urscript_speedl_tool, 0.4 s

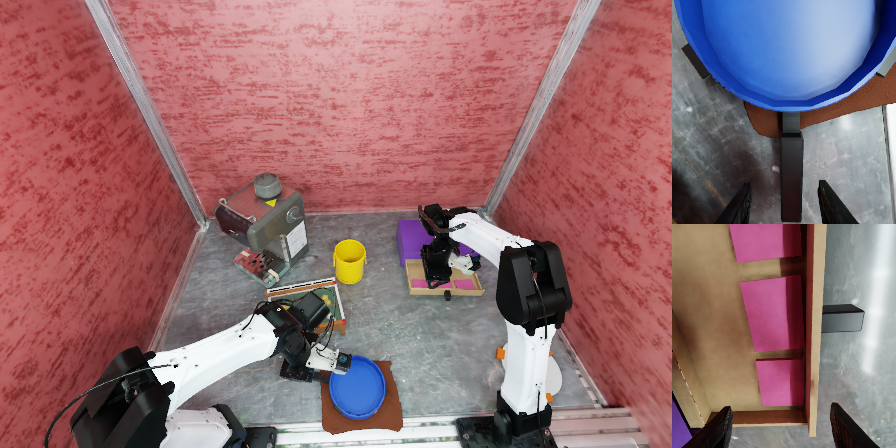R 273 729 495, 1 100 0, -5 0 -100, 61. L -75 741 240, 19 98 -2, -21 2 -98, 42. Camera 803, -1 71 70, 100 2 0

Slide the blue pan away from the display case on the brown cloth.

speedl(in_tool([0.000, -0.001, 0.000, 0.00, 0.00, 0.00]), a=5) # right
rq_move(89) # right
speedl(in_tool([-0.009, 0.007, 0.030, -0.02, -0.01, 0.02]), a=5) # left
rq_move(142) # left
